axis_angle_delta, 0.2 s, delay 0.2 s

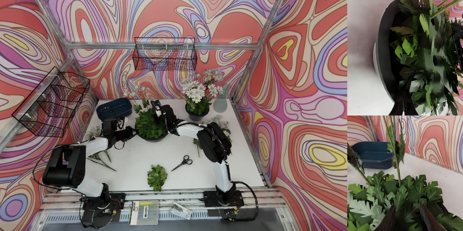R 465 63 145, 73 56 -40, 60 -80 -4, 31. L 364 175 90, 55 -64 -54, -5 -67 74, 4. Camera -145 -34 857, 64 -2 -77, -2 -100 1

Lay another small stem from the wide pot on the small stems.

right position: 1.3 2.3 1.7; rotation: 0.55 -0.80 0.22 6.3; gripper: 3.1
left position: -1.1 0.4 -1.9; rotation: 0.22 0.96 0.20 5.2; gripper: 0.3
